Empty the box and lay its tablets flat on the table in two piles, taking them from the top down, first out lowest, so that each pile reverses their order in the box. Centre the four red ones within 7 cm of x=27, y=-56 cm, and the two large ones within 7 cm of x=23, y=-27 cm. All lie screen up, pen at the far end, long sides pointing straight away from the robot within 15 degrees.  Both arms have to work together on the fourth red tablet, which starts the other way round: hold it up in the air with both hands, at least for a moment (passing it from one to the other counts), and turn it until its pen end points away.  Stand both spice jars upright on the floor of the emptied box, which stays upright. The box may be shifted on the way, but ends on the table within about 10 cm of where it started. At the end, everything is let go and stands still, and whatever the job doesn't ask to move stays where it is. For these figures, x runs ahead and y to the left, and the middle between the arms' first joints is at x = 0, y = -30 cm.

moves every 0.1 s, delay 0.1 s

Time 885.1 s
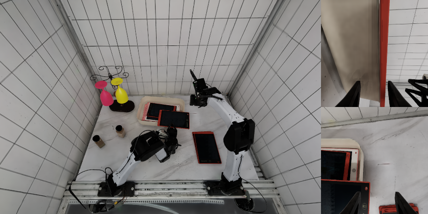C551 R562671400501586550600504491050 L521701376510508599503400508039

L506497499501503500462
L506499498500503501484
L504506497498503503500
L504507497498503504500
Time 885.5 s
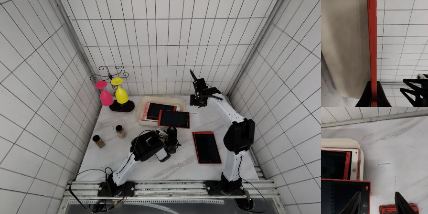C551 R561671400501587550600504491050 L522699376510505599500400505005

L504508497498503504500
L504500495498503504497
L504495493498503504497
L504490492498503504497
L503487492498503504497
L503486493498502503497
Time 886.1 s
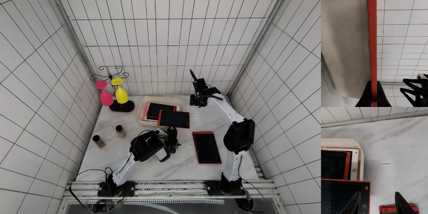C551 R561671400500587550600504492050 L522698376510506599501400506005

L504485493499502502497
L504483493
L504482492
L504480492
